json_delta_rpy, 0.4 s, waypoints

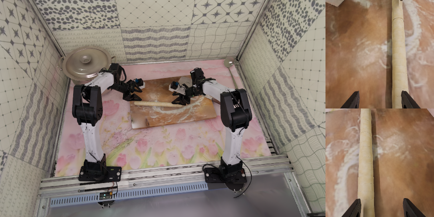R 404 -60 67, 8 74 -67, 100 -9 2, 53. L 416 139 74, 4 -74 -67, -100 -2 -5, 52. Camera -185 20 944, 51 -1 -86, 1 -100 2

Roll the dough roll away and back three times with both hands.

{"right": {"position": {"x": -9.4, "y": 9.1, "z": 0.9}, "rotation": {"roll": 0.9, "pitch": 2.5, "yaw": 2.8}, "grip": 0.58}, "left": {"position": {"x": -10.3, "y": -8.1, "z": 0.8}, "rotation": {"roll": -1.8, "pitch": 2.6, "yaw": -2.8}, "grip": 0.57}}
